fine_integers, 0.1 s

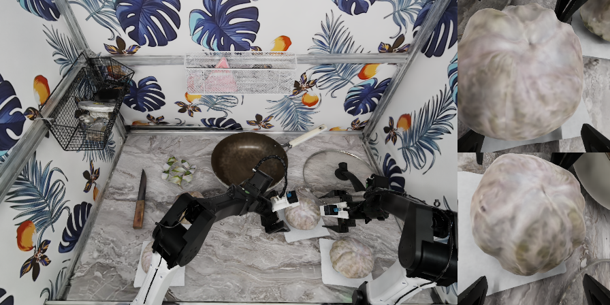R 310 -289 56, 36 64 -68, 90 -5 43, 92. L 307 -147 40, -8 -75 -66, -100 5 7, 92. Camera -99 67 864, 66 -4 -75, -7 -100 -1
30977,-28917,5608,-18132,-20367,-11680,9159,30666,-14719,4037,16808,-17065,6904,9237

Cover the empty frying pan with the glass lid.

30741,-28821,6091,-18072,-20078,-11773,9298,30988,-14642,6139,16555,-17084,7455,9300
